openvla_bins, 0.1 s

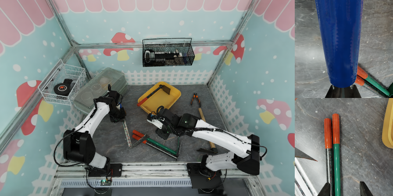R 65 187 715, -39 32 86, 52 -70 49, 35. L -163 148 830, 28 53 80, 90 -44 -2, 20. Camera 882, 0 -62 -78

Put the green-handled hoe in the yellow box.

124 133 136 124 132 124 86 125 128 130 128 134 133 0
